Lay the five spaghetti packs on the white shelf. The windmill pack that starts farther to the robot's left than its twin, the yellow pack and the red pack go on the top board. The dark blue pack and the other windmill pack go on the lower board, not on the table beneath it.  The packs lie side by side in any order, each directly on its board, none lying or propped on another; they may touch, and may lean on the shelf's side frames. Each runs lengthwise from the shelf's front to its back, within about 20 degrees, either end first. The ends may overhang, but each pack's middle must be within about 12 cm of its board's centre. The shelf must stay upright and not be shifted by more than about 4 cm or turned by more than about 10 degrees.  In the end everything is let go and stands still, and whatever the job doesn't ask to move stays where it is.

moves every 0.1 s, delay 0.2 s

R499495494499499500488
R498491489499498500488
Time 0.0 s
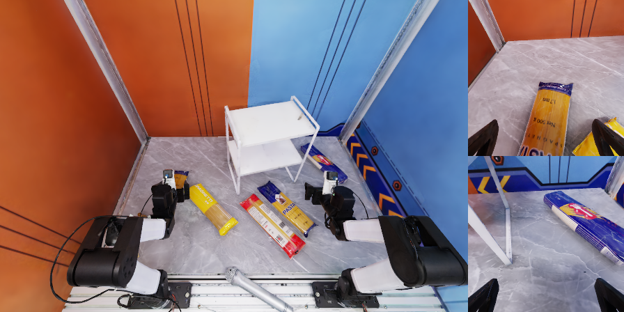C549 R591680360504538592600501495097 L431677362484536592599510514096

R493488480496494500493
R489490473494489500500
R484499465488484499500
R480509459484480498500
R476517456480478497500
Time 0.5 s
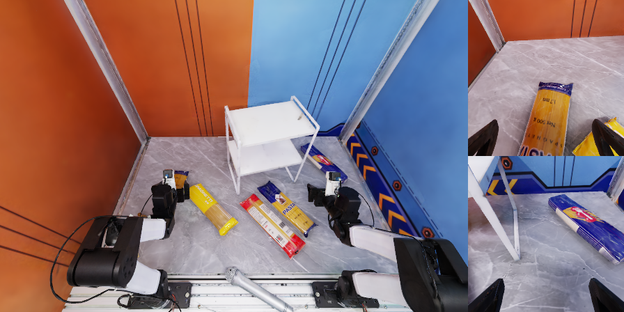C549 R590675356501538592600501499086 L431677362484536592599510514096

R474521453479476496500
R474522452478476495500
R474518452480475495500
R475513453482475494500
R477508456484476494500
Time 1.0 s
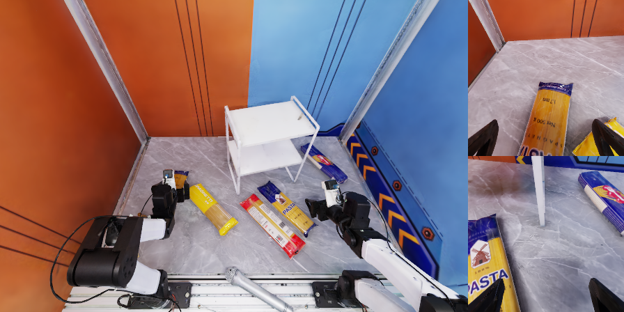C549 R582677340480556581597499525086 L431677362484536592599510514096

R483504466488481496500
R485504470490483496500
R487503472491484497500
R487500475493485497500
R489497480495487498500
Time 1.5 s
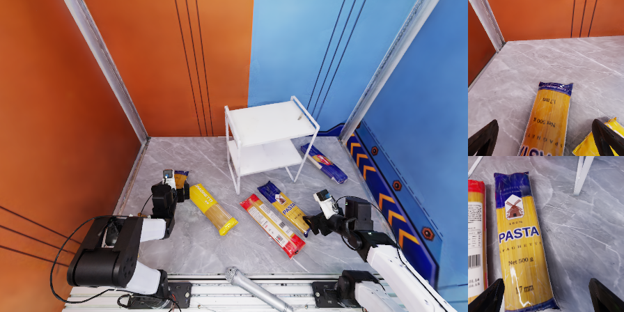C549 R577681326468570564589499546086 L431677362484536592599510514096

R489498485497489498500
R489499488498491499500
R490499491499491499500
R492498494500494500500
R493500496500495500500
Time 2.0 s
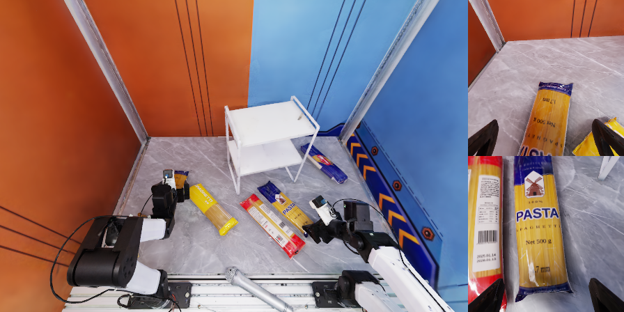C549 R574683320464575555584500555086 L431677362484536592599510514096

R493502497500496501500
R493505498500496501500
R494505498500497501500
R495503499500497501500
R496499500
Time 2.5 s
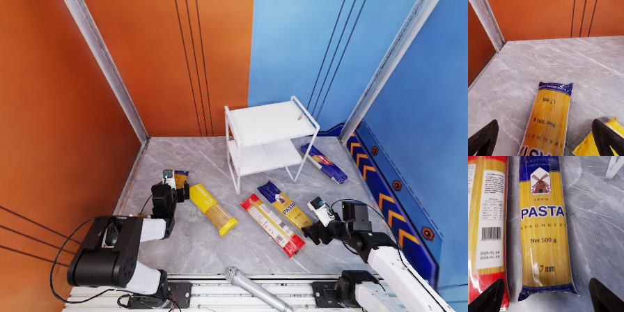C549 R573684319463576553582499558086 L431677362484536592599510514096

R496498500
R496498500
R496498500
R496498500
R497498500
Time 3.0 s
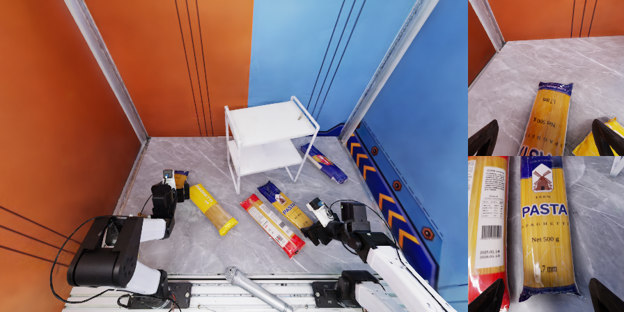C549 R573685319463576553581500558086 L431677362484536592599510514096

R498499500
hold
hold
hold
hold
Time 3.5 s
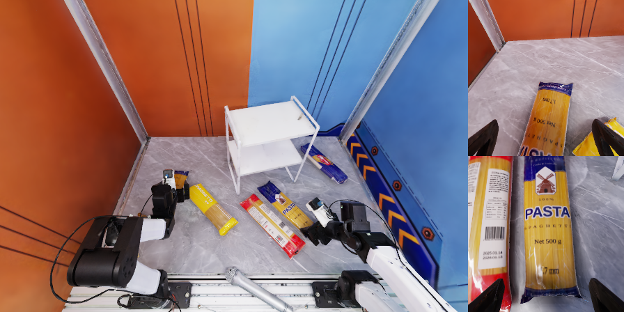C549 R572685319461576552580500560086 L431677362484536592599510514096

hold
R496505507500499500500
R492511515501498501500
R489517520502498501500
R490519521502499501500
R492513520504500501500
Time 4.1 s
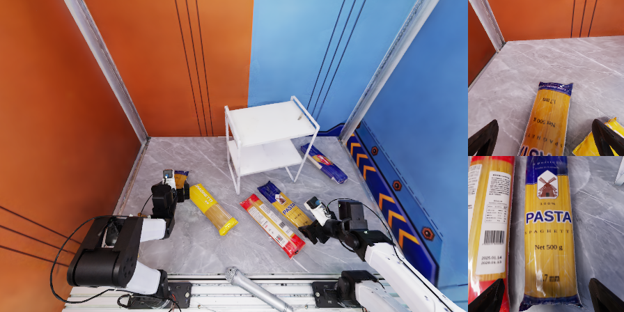C549 R570687321460576551579500562086 L431677362484536592599510514096

R495506521506501501500
R497507518506502501500
R498508513504502500500
R498508510503502500500
R500504508
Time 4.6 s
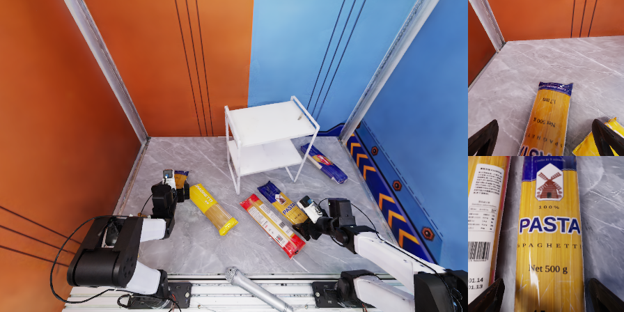C549 R567693326457575551577501564086 L431677362484536592599510514096

R501506507
R501507506
R501510504
R501509504
R502506503
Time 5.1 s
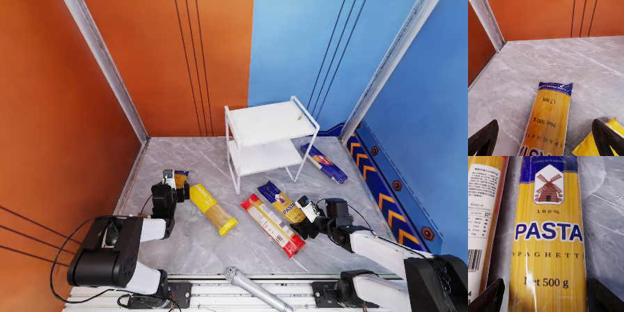C549 R566695328456573552576500565086 L431677362484536592599510514096

R503503503
R504502502499503499500
R504503501499503499500
R504503501499503499500
R503503501
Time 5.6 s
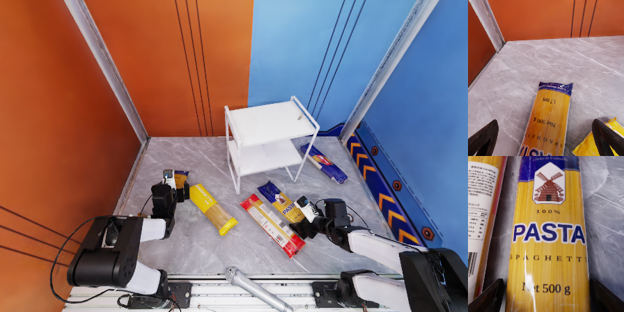C549 R565697329456573553576499565086 L431677362484536592599510514096

R503503500
R502502500
hold
hold
hold
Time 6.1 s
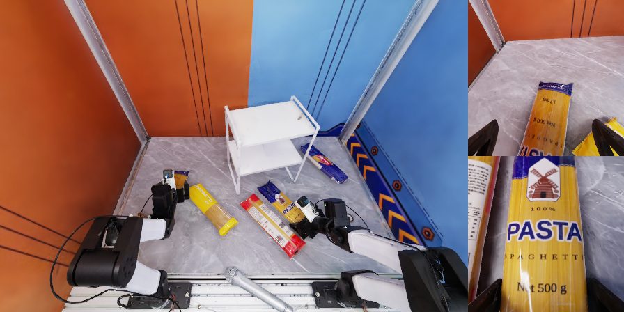C549 R566698329458573553578499563086 L431677362484536592599510514096

R500500500500500500460
R500500500500499500460
R500500499500499500460
R499500499500499500460
R499500499500499500460
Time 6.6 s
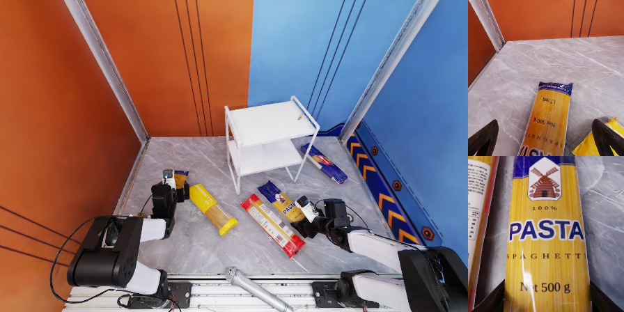C549 R566698329458573553578499563072 L431677362484536592599510514096

R499500499500499500460
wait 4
R497492506504499501490
R495484512508498502490
R492474520512497504490
R490465527517496505490
R490448522519497506490
R491431517520497507490
R487415506521498508490
R487426509519498507490
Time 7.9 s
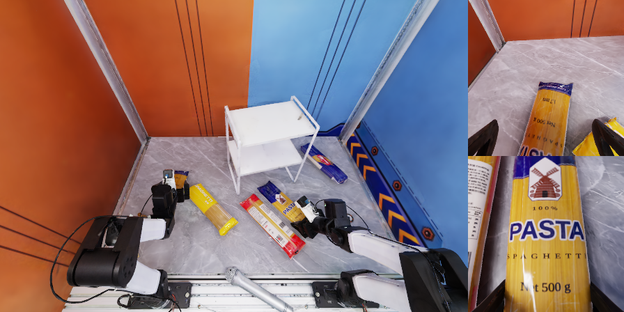C549 R566696328458573554578499563071 L431677362484536592599510514096

R484427500516499507490
R480431489513501508490
R477425477514503509490
R482432489515503509490
R483427494515507511490
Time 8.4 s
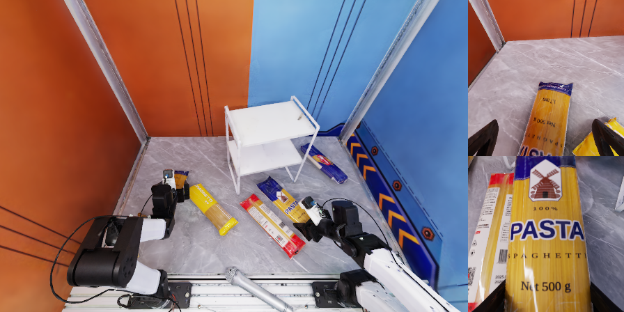C549 R563680321455567559576494564071 L431677362484536592599510514096

R483421496514511513490
R486429501514511512490
R482418508517513516490
R490428519517515516490
R486419522518519517490
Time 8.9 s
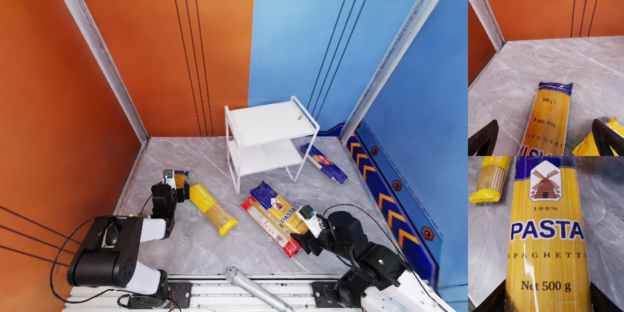C549 R555669310453566559575494566071 L431677362484536592599510514096

R487426521518515518490
R489431521517513517490
R482427530517517519490
R485431530517516518490
R484432528518513518490
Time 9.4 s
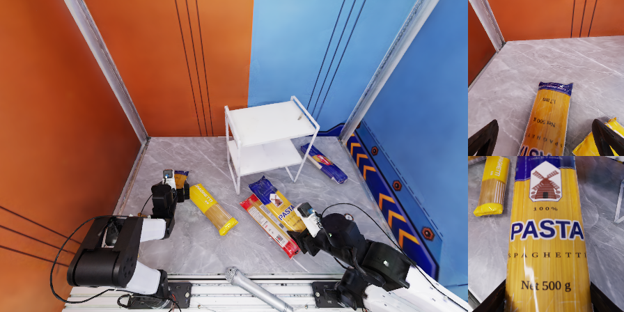C549 R552662309459565564580492559070 L431677362484536592599510514096

R478429531517516520490
R481428530518515520490
R481428528519513521490
R478434535518516520490
R482435533518515520490
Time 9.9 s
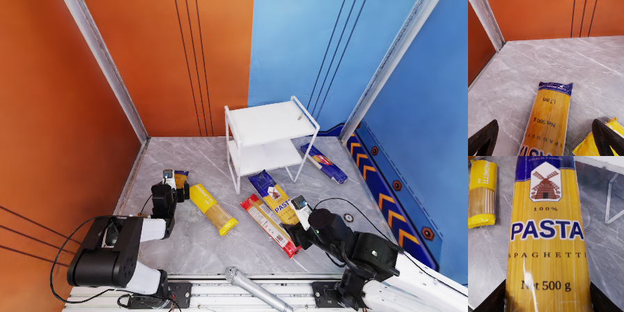C549 R548659312467567567584490552070 L431677362484536592599510514096

R482435531518513520490
R476433535518515521490
R479432533519514521490
R480434531519513520490
R478435533518515520490
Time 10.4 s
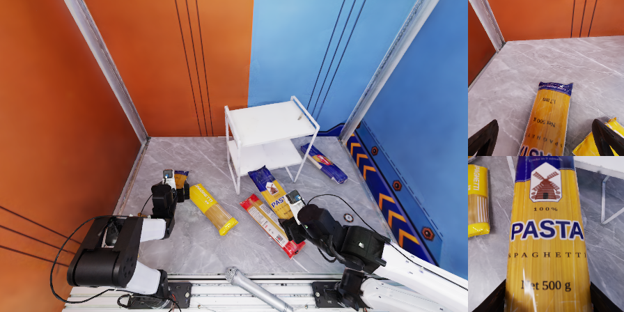C549 R545658317474568569588488545070 L431677362484536592599510514096

R481437531518514519490
R473440540516517518490
R471444545515519517490
R475445541516517517490
R476446541516517517490
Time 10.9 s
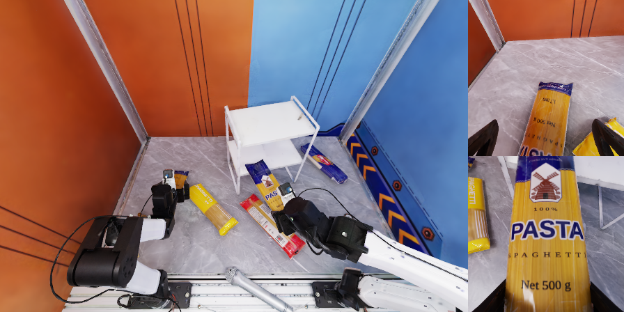C549 R539656322479568570592488538070 L431677362484536592599510514096

R485445533517515517490
R483445538517515516490
R485447539517514515490
R485448540517514515490
R487447539518513515490
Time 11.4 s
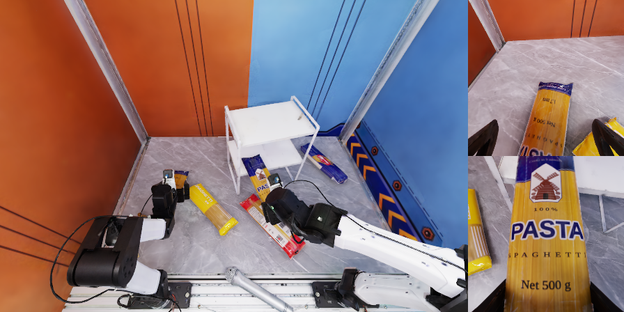C549 R533656329485569570594489531070 L431677362484536592599510514096

R490447536518512515490
R491446534518511514490
R492446534518510514490
R491445534518510514490
R491445533518509514490
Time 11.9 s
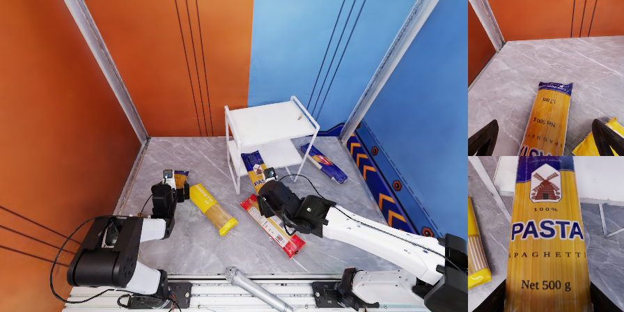C549 R530656334487570571596489527070 L431677362484536592599510514096

R490445532518508514490
R491446529518508514490
R491446526518507514490
R490447524518507514490
R490446524518507514490
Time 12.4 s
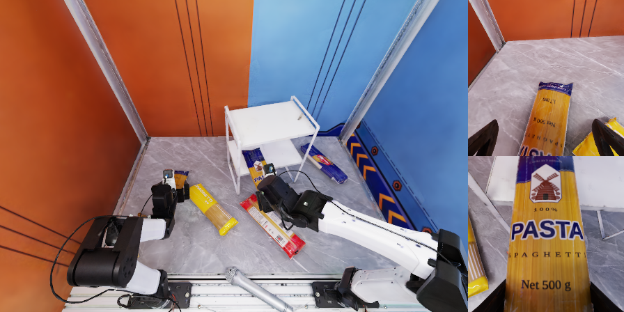C549 R531655337490570571596489524070 L431677362484536592599510514096

R490446524518507514490
R490447524518507514490
R491451522518506513490
R495460519515506511490
R498471514512505509490
R499478509508504507490
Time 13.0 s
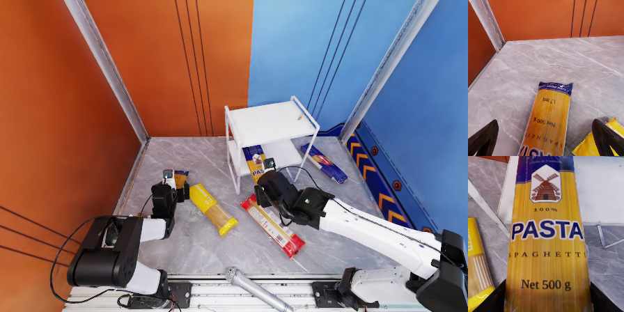C549 R528649341487564576597493522070 L431677362484536592599510514096

R499483505506502505490
R498488502504501504490
R498493501502500503490
R498497500
R498501499
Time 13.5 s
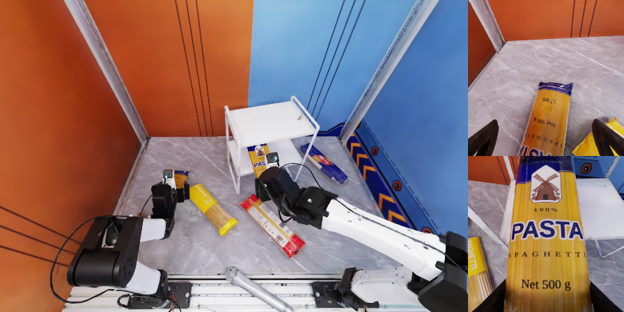C549 R528643344487556582598497517070 L431677362484536592599510514096

R499502499
R499502499
R497506506497498500490
R495510513495497499490
R492516520493496499490
R489524522492495498490
R486533519490493496490
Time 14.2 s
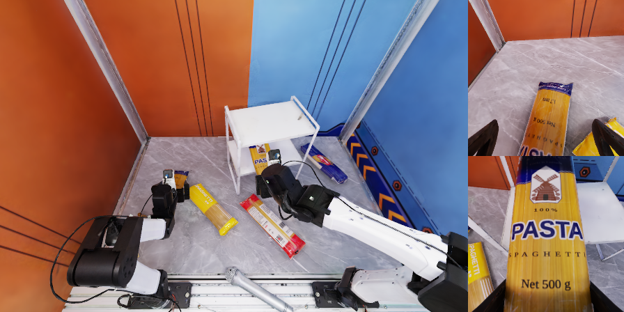C549 R529641346487555582599499516070 L431677362484536592599510514096

R486534515489492496490
R487527510491492497490
R489522507493493498490
R490521505494494499490
R490521506494495499490
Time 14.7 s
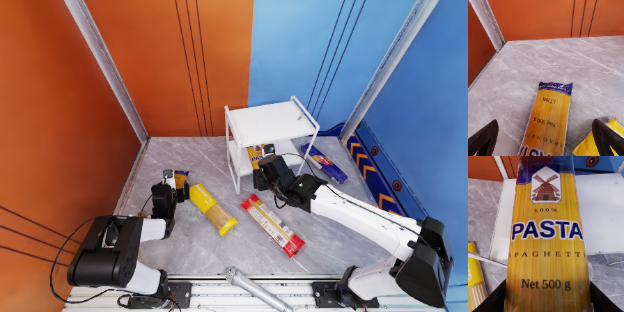C549 R527647354487562578598499518070 L431677362484536592599510514096

R491521505495495499490
R491520504495495499490
R491520503495495499490
R492521503495496499490
R492523502495496498490
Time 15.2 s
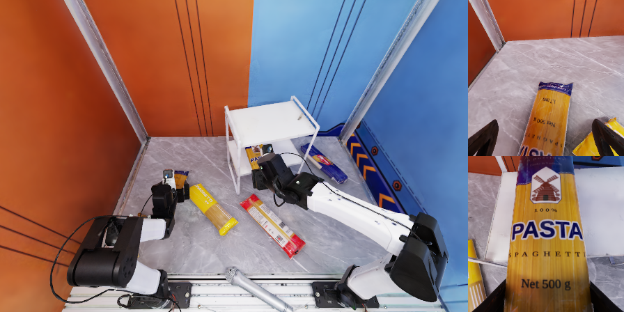C549 R526650355485564576598500519070 L431677362484536592599510514096

R493520501495496498490
R493517501496496499490
R494515500496496499490
R494515500497496499490
R494515500496496499490
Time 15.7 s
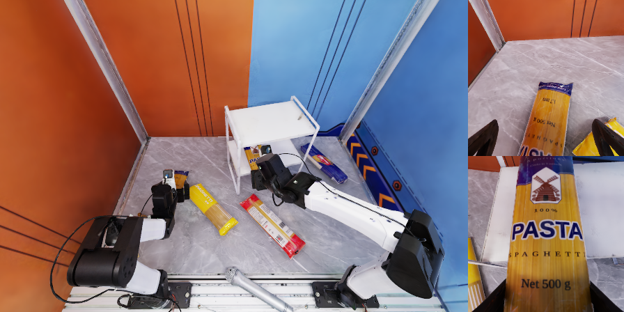C549 R526652356485565575598499520070 L431677362484536592599510514096

R494515500496496499490
R496515499496497498490
R497511498497498498490
R499506498
R500502498
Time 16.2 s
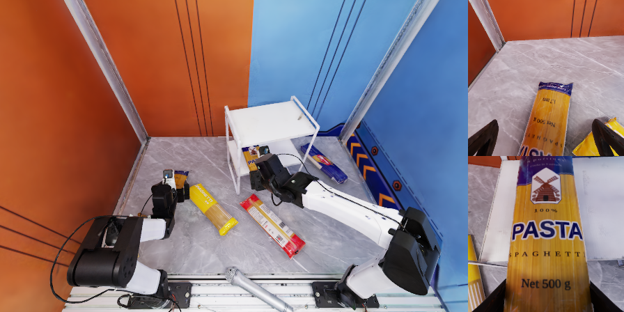C549 R525654357484566573598500522070 L431677362484536592599510514096

R501502499
R501502499
R501501499500500500524
R501501499500500500524
R501502499500500500521
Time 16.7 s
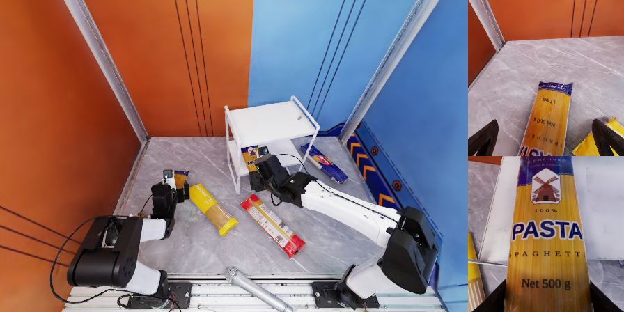C549 R524656356484567572597499523070 L431677362484536592599510514096

R506510493495500496500
R508517489493499494500
R509519489492499494500
R508518489492499494500
R508517490493499494500
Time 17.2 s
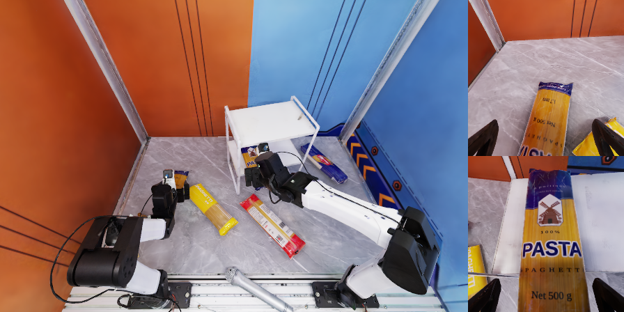C549 R522651359480561577597503522093 L431677362484536592599510514096

R509508481494499495500
R509498473496500497500
R511487462497500499500
R512481455
R517484461
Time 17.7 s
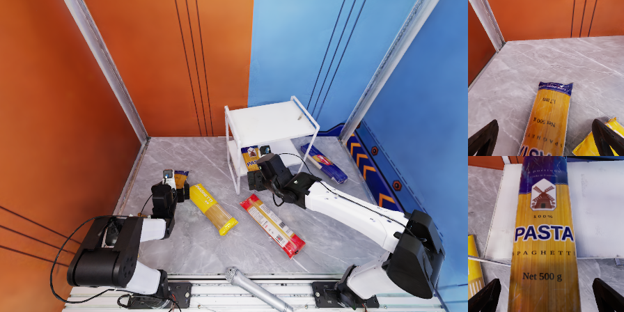C549 R525651354483566574597500523093 L431677362484536592599510514096

R523492471497501497500
R535501487496501496500
R542507496496499495500
R539508502496498496500
R536509505496496497500
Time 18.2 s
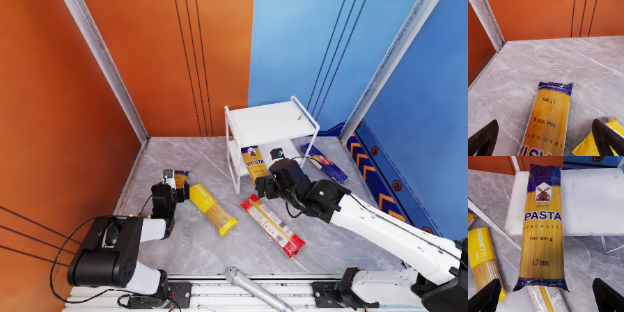C549 R532641343480564574597502524093 L431677362484536592599510514096

R532511507496493498500
R535515509496492498500
R534516510497492498500
R530515511498490499500
R527514512499490500500
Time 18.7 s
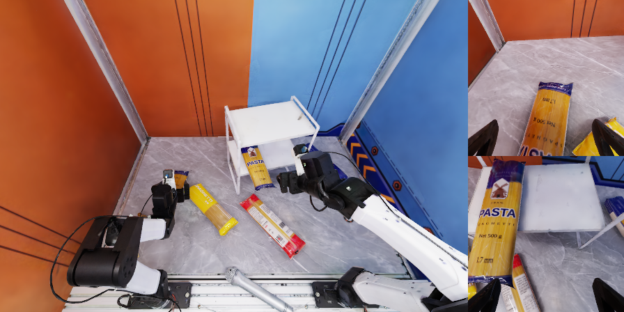C549 R552642347484567572597500522093 L431677362484536592599510514096

R527515514500490501500
R526516515500489501500
R525516516501489502500
R525517518501489502500
R524522519500489502500
